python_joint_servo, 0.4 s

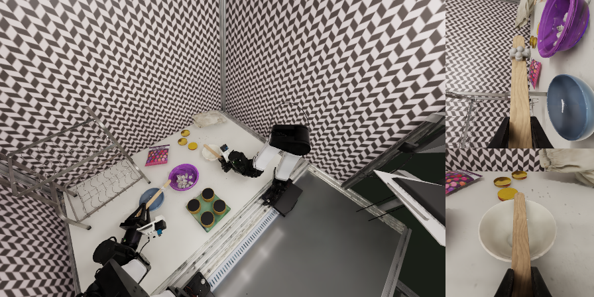R joints 28 91 14 49 26 13, 334 -211 62, 90 -2 -43, -2 -100 1, 20. L joints 10 94 18 66 57 89, 342 226 137, 69 -72 -10, -19 -5 -98, 19. Camera -33 141 765, 45 -45 -77, -71 -71 0
right.servo_j([0.491, 1.590, 0.250, 0.858, 0.455, 0.230])
right.gripper.move(0.020)
left.servo_j([0.180, 1.636, 0.320, 1.152, 0.992, 1.551])
left.gripper.move(0.019)

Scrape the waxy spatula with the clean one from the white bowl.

right.servo_j([0.493, 1.497, 0.260, 0.724, 0.434, 0.219])
right.gripper.move(0.000)
left.servo_j([0.154, 1.594, 0.327, 0.992, 0.935, 1.411])
left.gripper.move(0.000)
